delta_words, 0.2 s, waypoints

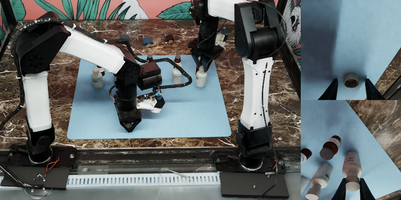R 183 774 906, 0 100 -2, 74 -1 -67, 22. L -69 840 706, -3 100 -1, 28 0 -96, 44. Camera 862, 0 72 69, 100 0 0

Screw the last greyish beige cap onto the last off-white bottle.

R right 0 tipaway 0 close 22 L right 4 away 1 tipright 1 close 1
